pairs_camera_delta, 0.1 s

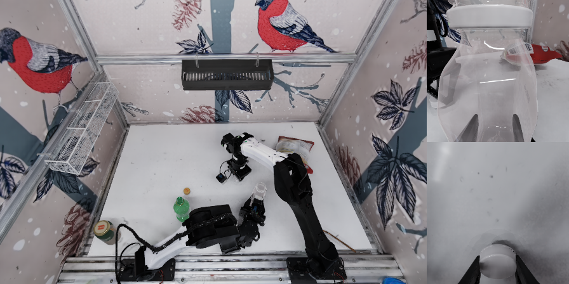R 118 165 988, 4 67 74, -55 -60 58, 39. L 186 242 888, 38 -70 60, 92 30 -23, 39. Camera 888, 0 -64 -77

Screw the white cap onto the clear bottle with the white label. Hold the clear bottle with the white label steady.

R: position x=+12 y=-30 z=-65 rotation rx=+1.2 ry=-3.7 rz=-2.1 grip=-39 | L: position x=+0 y=+0 z=+0 rotation rx=+0.0 ry=-0.1 rz=-0.1 grip=-39
